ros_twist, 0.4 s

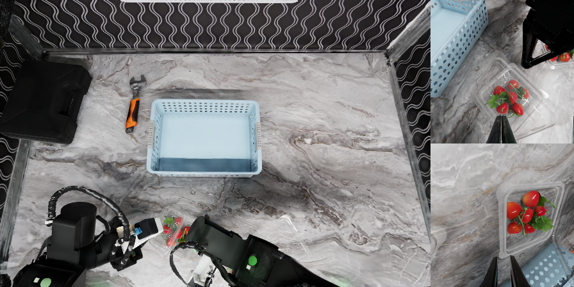R 181 42 64, 20 39 -90, 40 81 44, 14. L 192 159 108, 28 -68 -68, -93 -37 -1, 0. Camera 179 29 772, 32 -2 -95, -1 -100 2

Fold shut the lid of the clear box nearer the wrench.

right_twist: {linear: {x: -0.005, y: -0.012, z: -0.071}, angular: {x: 0.42, y: -0.21, z: 0.00}}
right_gripper: {position: 0.000}
left_twist: {linear: {x: 0.000, y: 0.000, z: 0.000}, angular: {x: 0.00, y: 0.01, z: 0.01}}
left_gripper: {position: 0.000}
